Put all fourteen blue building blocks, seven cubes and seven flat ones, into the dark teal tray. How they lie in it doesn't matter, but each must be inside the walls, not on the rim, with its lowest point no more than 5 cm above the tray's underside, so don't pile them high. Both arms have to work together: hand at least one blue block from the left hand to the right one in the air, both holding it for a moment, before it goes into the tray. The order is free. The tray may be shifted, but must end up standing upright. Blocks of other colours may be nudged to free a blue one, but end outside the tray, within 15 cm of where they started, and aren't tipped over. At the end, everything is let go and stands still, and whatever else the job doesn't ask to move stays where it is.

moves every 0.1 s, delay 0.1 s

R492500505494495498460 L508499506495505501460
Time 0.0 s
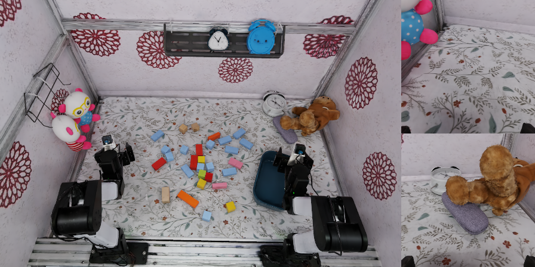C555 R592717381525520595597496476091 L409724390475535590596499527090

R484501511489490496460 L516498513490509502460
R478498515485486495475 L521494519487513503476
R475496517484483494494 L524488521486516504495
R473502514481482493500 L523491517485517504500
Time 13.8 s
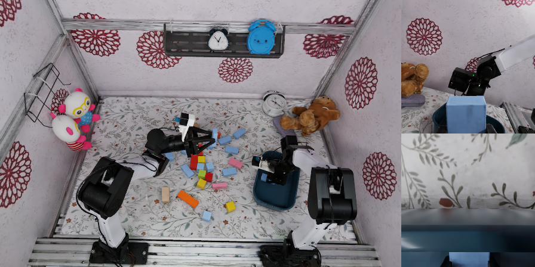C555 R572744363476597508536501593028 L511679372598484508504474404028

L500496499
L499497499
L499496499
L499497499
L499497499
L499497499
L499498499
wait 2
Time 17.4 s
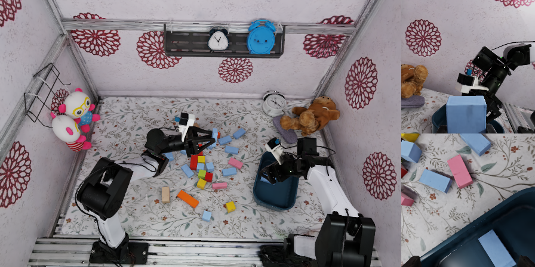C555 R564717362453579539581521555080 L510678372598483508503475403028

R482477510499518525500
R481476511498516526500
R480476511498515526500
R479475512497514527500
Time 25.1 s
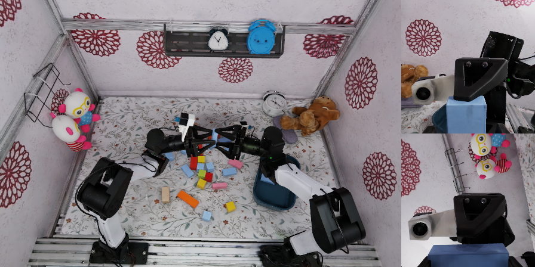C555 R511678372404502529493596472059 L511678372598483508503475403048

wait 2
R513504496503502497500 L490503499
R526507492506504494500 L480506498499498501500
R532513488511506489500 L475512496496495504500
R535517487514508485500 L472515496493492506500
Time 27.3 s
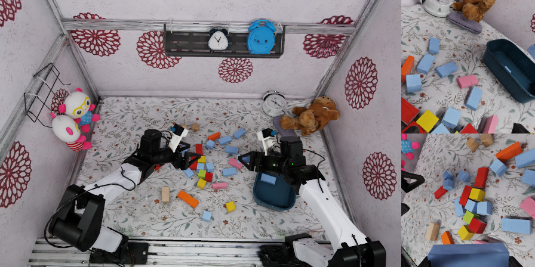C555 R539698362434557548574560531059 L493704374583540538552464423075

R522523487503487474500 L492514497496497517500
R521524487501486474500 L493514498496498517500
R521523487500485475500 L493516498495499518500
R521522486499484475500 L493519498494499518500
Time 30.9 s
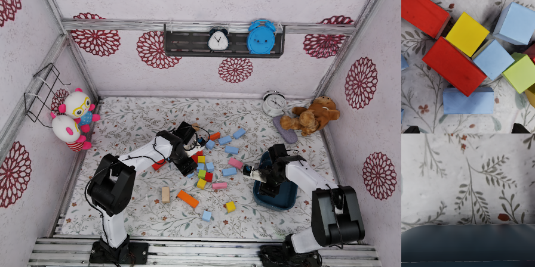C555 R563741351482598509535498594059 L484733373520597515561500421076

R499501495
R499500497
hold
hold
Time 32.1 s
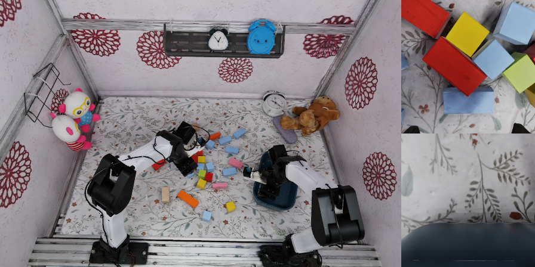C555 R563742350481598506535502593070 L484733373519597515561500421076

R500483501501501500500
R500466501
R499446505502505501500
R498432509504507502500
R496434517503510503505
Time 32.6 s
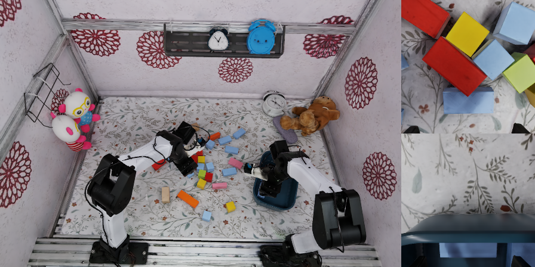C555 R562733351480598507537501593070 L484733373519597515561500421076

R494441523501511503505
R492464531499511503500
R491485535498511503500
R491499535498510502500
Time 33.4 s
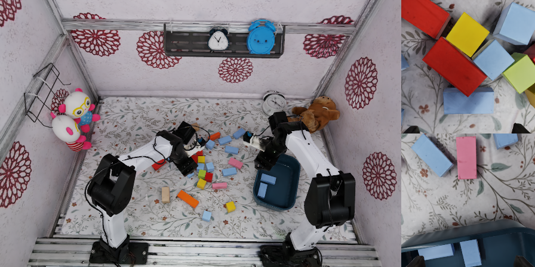C555 R559719372478597511555503583074 L484733373520597515561500421076

R485506550506509503500
R484504550507508503500
R484504551507508503500
R484505551507508503500
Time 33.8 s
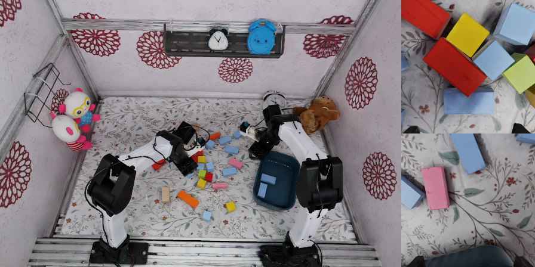C555 R556724387477596514564503577074 L484733373520597515561500421076

R484506550507508503500
R484506550507508503500
R484506549506508503500
R484505548506507503500
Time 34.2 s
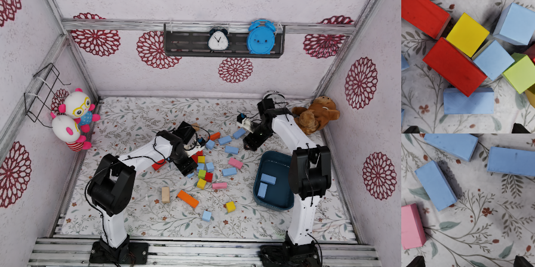C555 R553728399477596518569503572074 L484733373520597515561500421076

R487502536506505502500
R489501530505504501500
R489499526504503501500
R490499528505503501500
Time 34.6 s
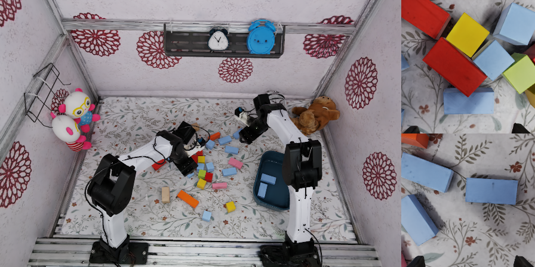C555 R551730409476595522573503568074 L484733373520597515561500421076

R491501522503502500500
R492502517
R492501516503501500500
R493500514503501500500
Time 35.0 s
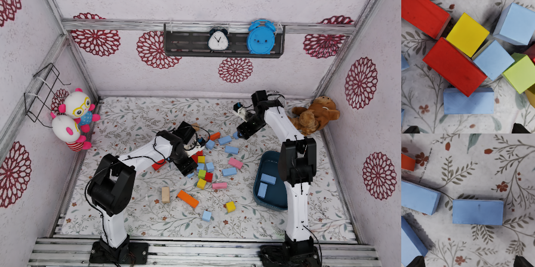C555 R549732415475594523575503566074 L484733373520597515561500421076

R493500513503501499500
R493499515503501499500
R493500514503501499500
R495500510
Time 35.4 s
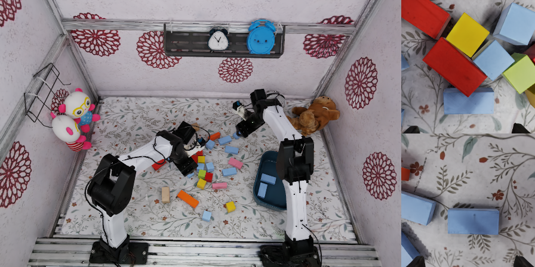C555 R548732418475594524576503565074 L484733373520597515561500421076

R496500507
R496498506
R496498506503500499500
R496498507503499499500
R496498507503499499500
R497498507503499499500
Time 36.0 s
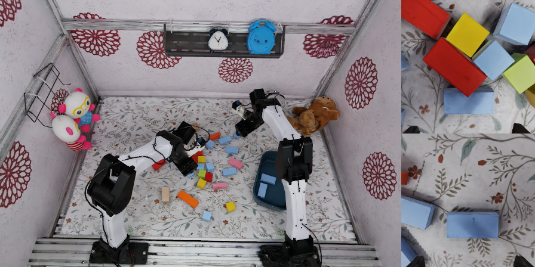C555 R548733419475594524576504564074 L484733373520597515561500421076

R498499504
R500499503
R500499503
R500499502
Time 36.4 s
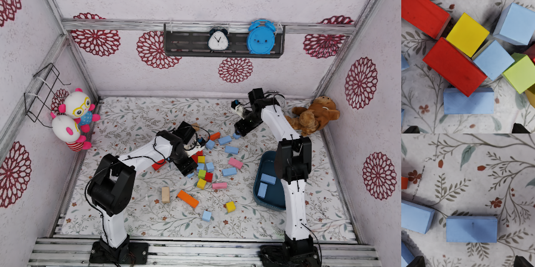C555 R547732420476594525576502565074 L484733373520597515561500421076

hold
hold
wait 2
R499510503 L501511499
R497518505 L502519499
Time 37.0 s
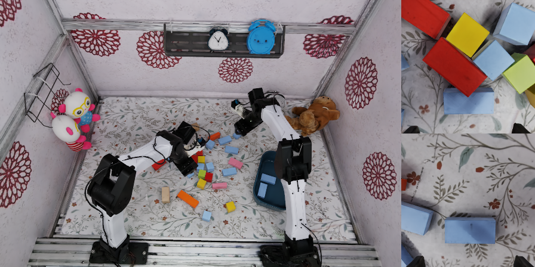C555 R547732420476593526576501565074 L484733373520597516561500421076

R497519504 L501520498
R497520502 L501521499
R497518500 L502517500
R498519499 L503515501
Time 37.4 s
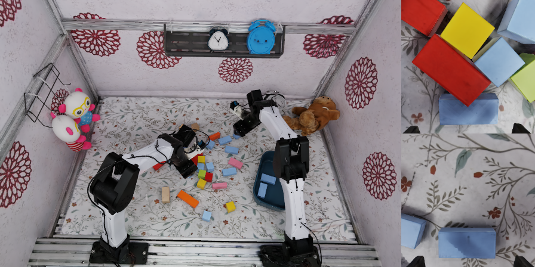C555 R546737422476593528576501565074 L484739373519597515561500421076

R499520498 L502514500
R500518497 L502510500
R500516496 L501510499
R500515496 L501510498
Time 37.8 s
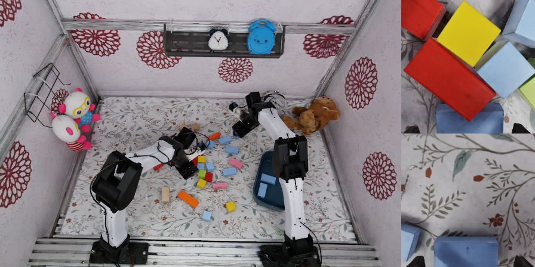C555 R546740423476593528576500565074 L484742374520597515561500421076

R499516496 L500512497
R499518496 L500513497
R500516495 L500510498
R500513494497501499500 L500507498
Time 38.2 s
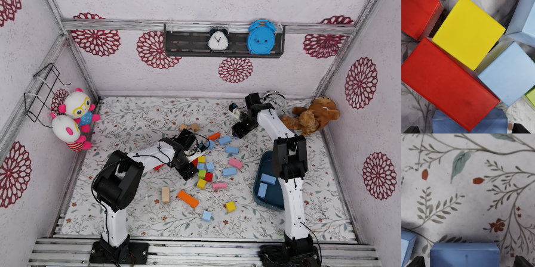C555 R546743424475593528576500565074 L484745374520597515561500420076

R501510494 L500504498
R501509494 L500503497
R501508494 L500503497
R501508493 L500503497
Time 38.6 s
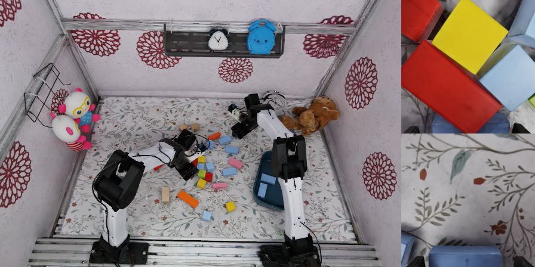C555 R546743424476593528576500565074 L485745374520597516561500420076

R501507494 L499503497
R500504496 L499503498
L499502499
hold
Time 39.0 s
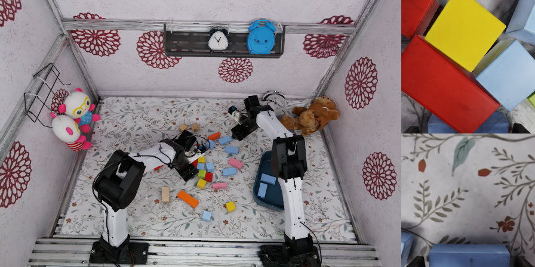C555 R546745422476594526576501565074 L484746373520597515560500420076

hold
hold
R500499500500500500494 L500500500500500500494
R500499500500500500494 L500500500500500500494
R501499500500500500487 L500500500500500500487
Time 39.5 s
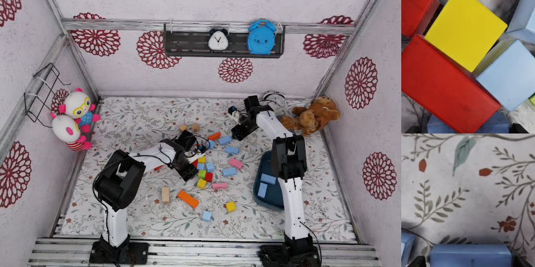C555 R546745422476594526576501565071 L484746373520597515561500420072

R500499500500500500487 L500500500500500500487
R500499500500500500487 L500500500500500500487
R500499500500500500493 L500500500500500500492
R500499500500500500494 L500500500500500500493
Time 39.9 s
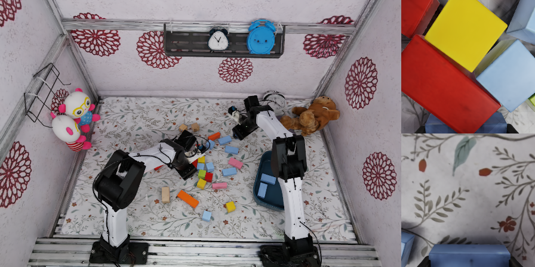C555 R546745422476594526576501565059 L484746373520597515561500420059

R501499500500500500494 L500500500500500500494
R500499500500500500504 L500500500500500500504
R500486500 L501485500501498496500
R500473500500499500500 L501470500503497492500
R501457496501496500500 L502459500506495485500
R502446494502494501500 L504449501509494478500
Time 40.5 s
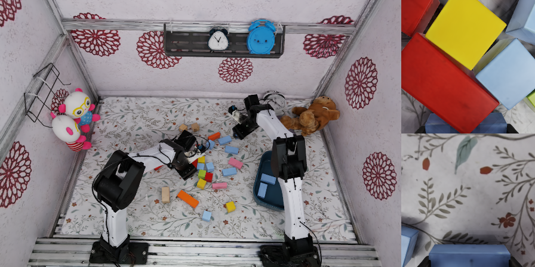C555 R546741422477594525576501565059 L484743372522596516562499421059

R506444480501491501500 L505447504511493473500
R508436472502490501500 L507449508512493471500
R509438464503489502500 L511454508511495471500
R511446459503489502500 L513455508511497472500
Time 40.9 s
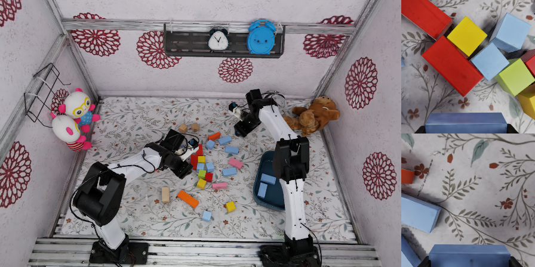C555 R546732417476595522572502570059 L483733371539589525567491426059

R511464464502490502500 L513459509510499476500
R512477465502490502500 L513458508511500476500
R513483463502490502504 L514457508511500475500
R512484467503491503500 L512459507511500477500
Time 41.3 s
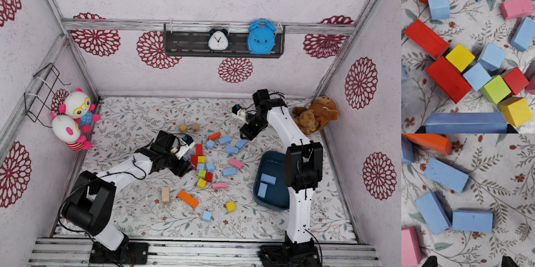C555 R549723404474595519565503576053 L485727372555578530567481428059

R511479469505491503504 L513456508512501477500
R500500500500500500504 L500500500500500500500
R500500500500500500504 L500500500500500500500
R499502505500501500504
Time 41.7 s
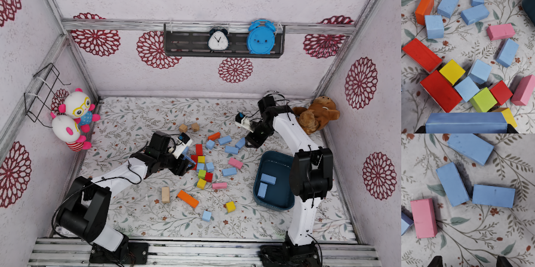C555 R551723396473595516561504579044 L487723372563570533566475429059

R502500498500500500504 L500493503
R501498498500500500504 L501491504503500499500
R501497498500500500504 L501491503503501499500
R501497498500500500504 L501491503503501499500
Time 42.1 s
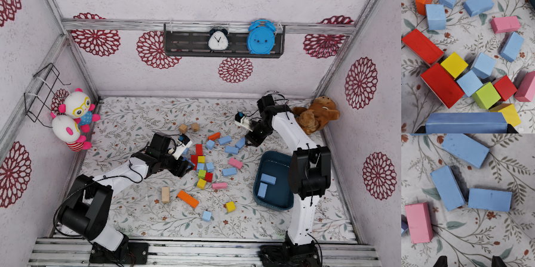C555 R551724397474595516562504578036 L486725371561572532566475429059

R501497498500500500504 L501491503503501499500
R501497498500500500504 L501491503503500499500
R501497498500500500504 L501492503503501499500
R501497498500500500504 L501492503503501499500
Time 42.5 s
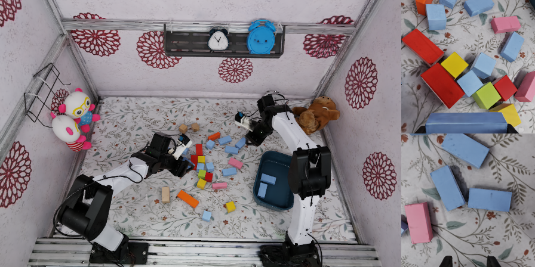C555 R551724397474595516562504578028 L486725371561572532566475429059

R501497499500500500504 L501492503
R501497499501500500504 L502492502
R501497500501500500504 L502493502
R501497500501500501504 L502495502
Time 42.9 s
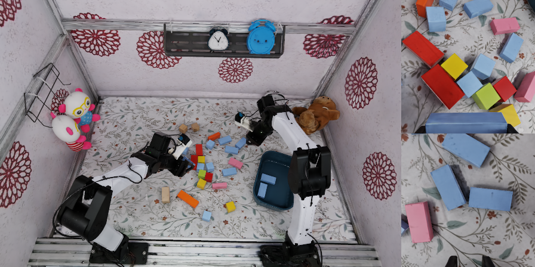C555 R551724396474595515562505578020 L486724371562571533566476429059

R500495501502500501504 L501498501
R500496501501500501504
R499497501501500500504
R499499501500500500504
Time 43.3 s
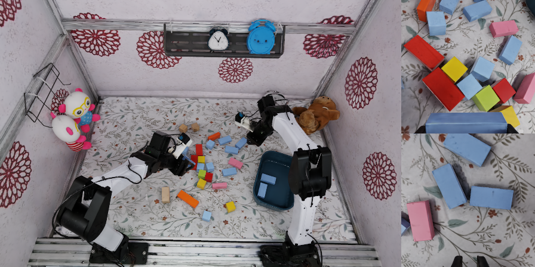C555 R551723396474595516562504578012 L486723372562571534566477428059

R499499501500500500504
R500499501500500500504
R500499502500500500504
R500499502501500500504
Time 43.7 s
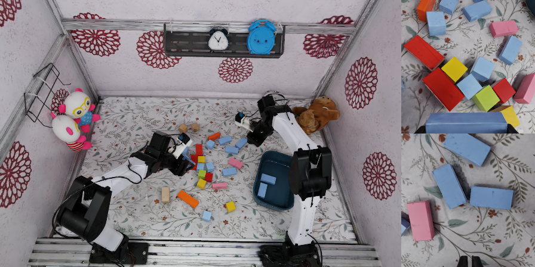C555 R551723396474595516562504578003 L486723372562571534566477428059

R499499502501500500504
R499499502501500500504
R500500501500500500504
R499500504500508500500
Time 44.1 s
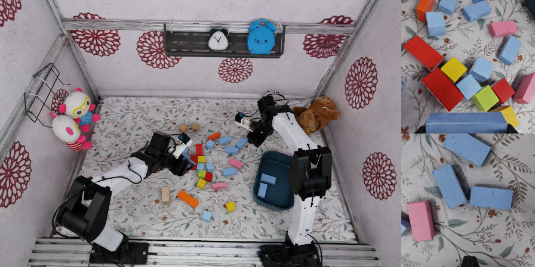C555 R551723396474595516562504578000 L486723372562571533565476428059

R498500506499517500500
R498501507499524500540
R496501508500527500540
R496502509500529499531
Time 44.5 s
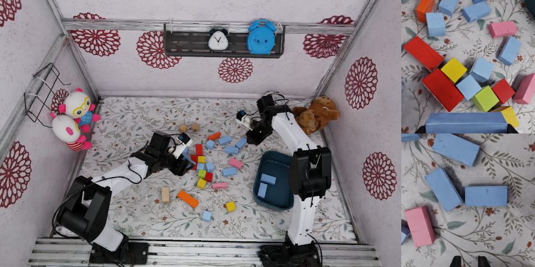C555 R551723397476595518573505569027 L486723372562571534565476428059

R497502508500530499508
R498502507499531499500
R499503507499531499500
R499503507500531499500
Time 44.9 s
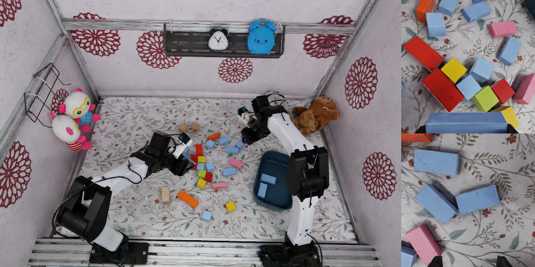C555 R550723399484596523590505543045 L486723372562571534565476428059

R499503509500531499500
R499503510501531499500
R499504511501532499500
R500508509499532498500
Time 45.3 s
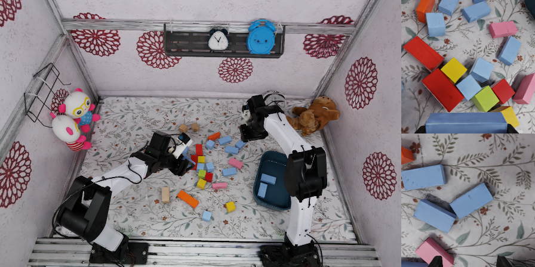C555 R549722400490596526598505520045 L487723372562571534565476428059

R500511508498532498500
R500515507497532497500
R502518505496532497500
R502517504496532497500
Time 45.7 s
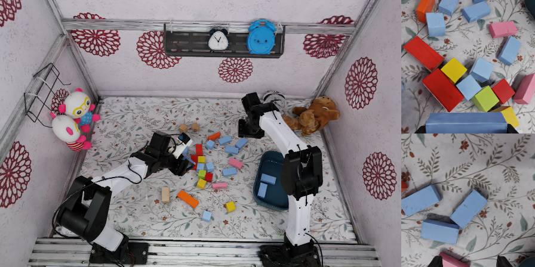C555 R548721403498596529599505491045 L487723372562571534565476428059

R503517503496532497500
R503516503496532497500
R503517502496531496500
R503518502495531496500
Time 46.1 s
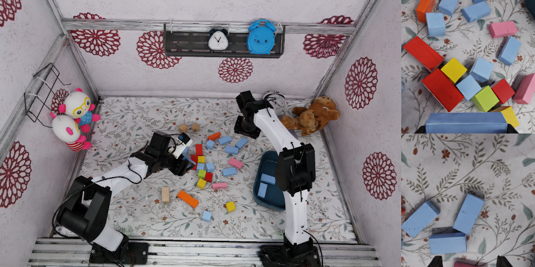C555 R547721406506596527591505459045 L487723372562571534565476428059

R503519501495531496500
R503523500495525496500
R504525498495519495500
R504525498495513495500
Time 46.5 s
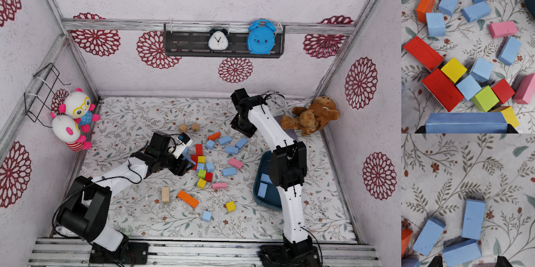C555 R546723408512597523578505438045 L487723372562571534565476428059

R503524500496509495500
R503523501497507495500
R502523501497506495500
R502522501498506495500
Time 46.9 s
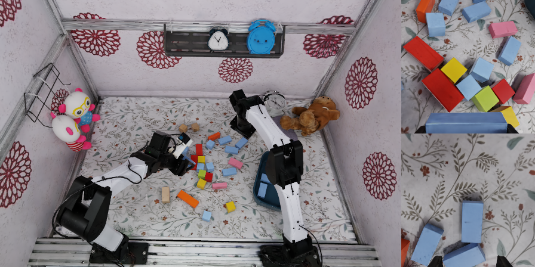C555 R546726408513597521574504433045 L487723372562571534565476428059

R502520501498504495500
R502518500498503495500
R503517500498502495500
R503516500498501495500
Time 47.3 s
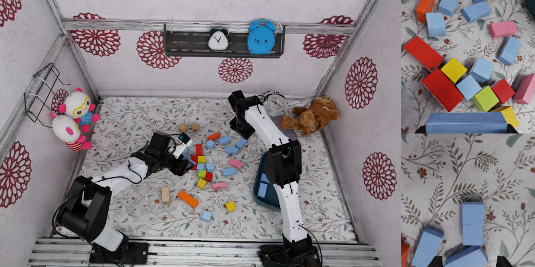C555 R546727408514597520571504430045 L487723372562570534565476428059

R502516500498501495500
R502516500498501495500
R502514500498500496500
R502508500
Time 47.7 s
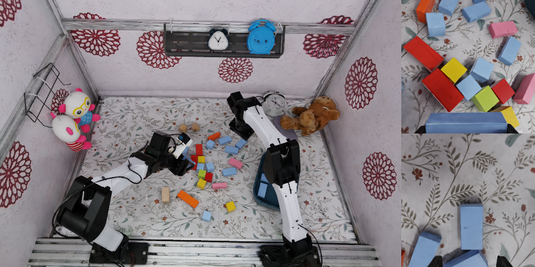C555 R546730408517597519571501430045 L487723372562570534565476428059

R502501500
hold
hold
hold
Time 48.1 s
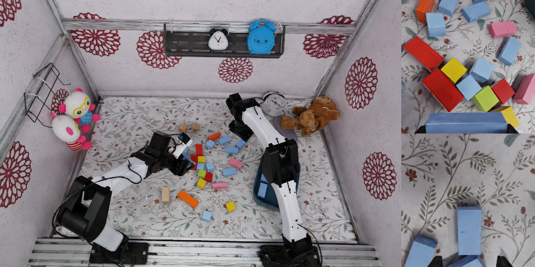C555 R547731408519597518571499429045 L487723372562570534565476428059

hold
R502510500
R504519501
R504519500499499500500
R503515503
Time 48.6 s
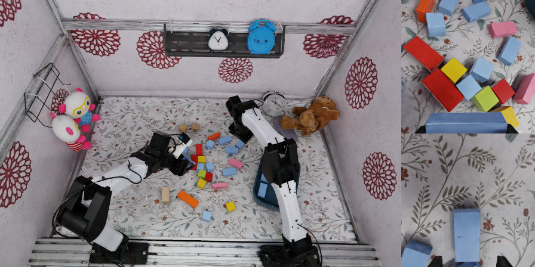C555 R547735407519597516571498429045 L487723372562570534565476428059

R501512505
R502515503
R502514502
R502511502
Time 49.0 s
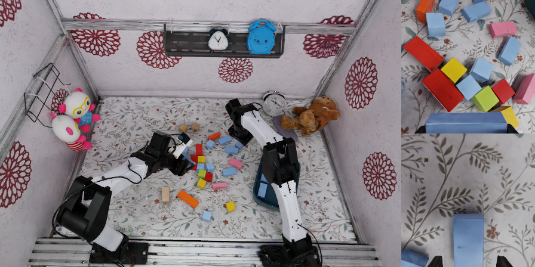C555 R547739408519597518571499430045 L487723372562570534565476428059

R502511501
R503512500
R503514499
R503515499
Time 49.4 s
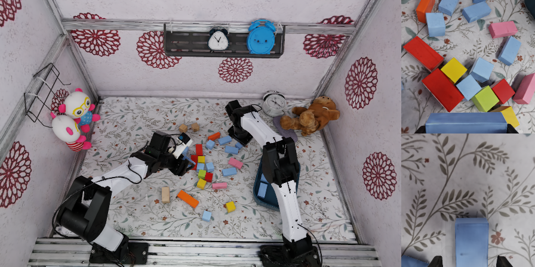C555 R547741409518597519571500430045 L487723372562570534565476428059

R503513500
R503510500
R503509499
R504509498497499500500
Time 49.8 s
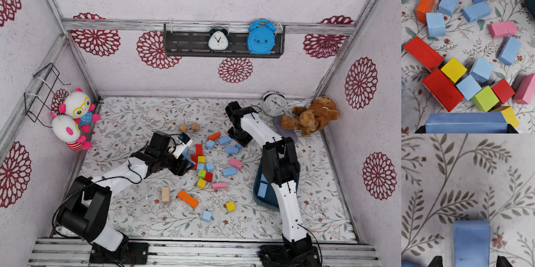C555 R547743409518596519571500430045 L487723372562570534565476428059

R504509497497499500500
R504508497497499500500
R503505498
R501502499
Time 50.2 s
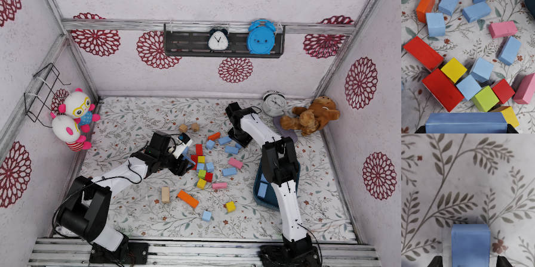C555 R547745409519597518572499431045 L487723372562570534565476428059

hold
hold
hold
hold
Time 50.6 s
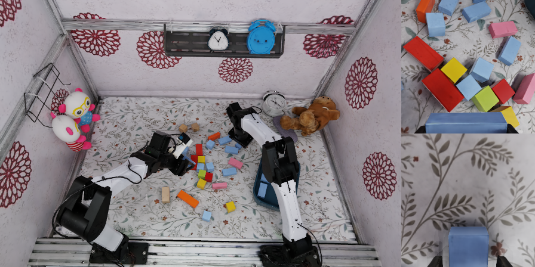C555 R548745409518597517572499431045 L487723372562570534565476428059

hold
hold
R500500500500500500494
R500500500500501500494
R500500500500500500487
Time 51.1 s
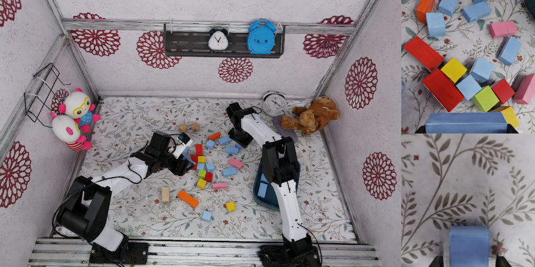C555 R547745409518597517572499431042 L487723372562570534565476428059

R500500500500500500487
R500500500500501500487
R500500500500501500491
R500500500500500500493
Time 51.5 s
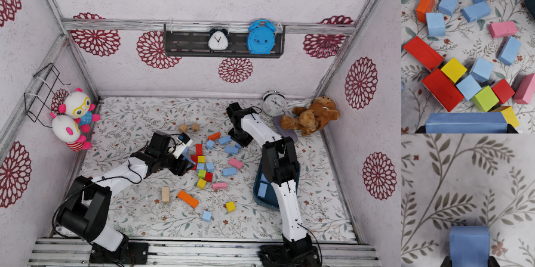C555 R547745409518597517572499431028 L487723372562570534565476428059

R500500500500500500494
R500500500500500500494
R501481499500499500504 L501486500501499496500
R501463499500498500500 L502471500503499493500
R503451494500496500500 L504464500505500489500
